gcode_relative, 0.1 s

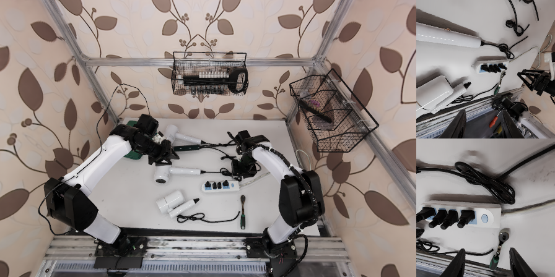R 273 -190 116, -2 17 -99, 4 -98 -17, 49. L 293 99 223, 7 -59 -81, 25 -77 58, 40. Camera -121 -58 878, 63 1 -78, 1 -100 -1

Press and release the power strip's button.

T1 G91 G1 X-0.7 Y0.0 Z-1.2 A0.1 B0.2 C0.0 S49.9
T2 G91 G1 X0.0 Y0.0 Z0.0 A0.0 B0.0 C0.0 S40.4
